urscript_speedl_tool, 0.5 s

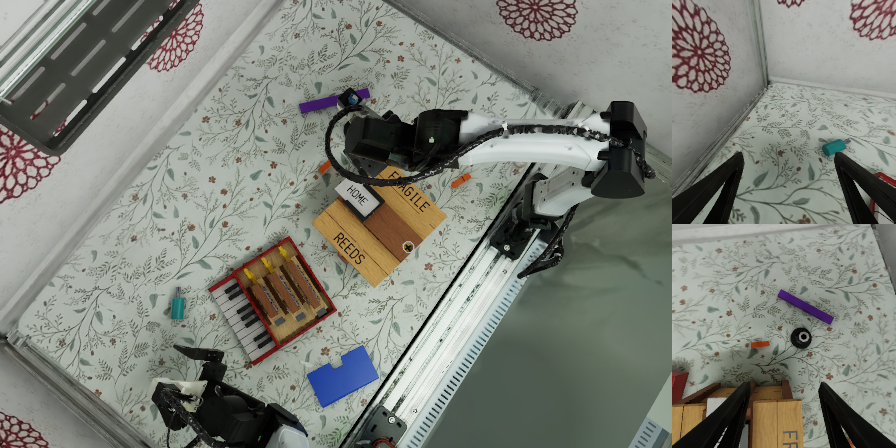R 55 823 318, -33 84 42, 74 -4 67, 69. L -306 871 -117, -89 32 33, 34 -2 94, 93. Camera 985, 0 98 19, 100 0 0

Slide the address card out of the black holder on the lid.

speedl(in_tool([-0.021, -0.087, 0.000, 0.06, -0.37, -0.02]), a=5) # right
rq_move(85) # right
speedl(in_tool([0.000, 0.000, 0.000, 0.00, 0.00, 0.00]), a=5) # left
rq_move(0) # left
